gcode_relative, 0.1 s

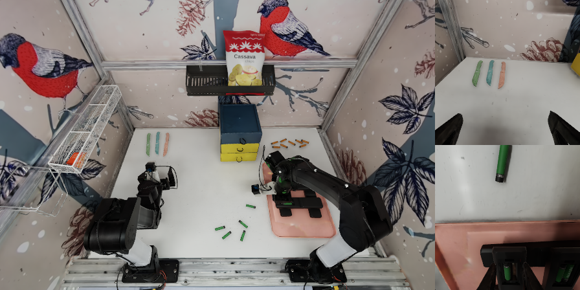R 253 -194 79, 0 -2 -100, 100 -6 0, 30. L 371 318 120, 98 6 -18, 7 -100 2, 95. Camera -116 53 880, 64 1 -77, 0 -100 -1

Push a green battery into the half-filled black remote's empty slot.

T1 G91 G1 X0.1 Y14.1 Z0.1 A0.0 B0.0 C-0.9 S30.8
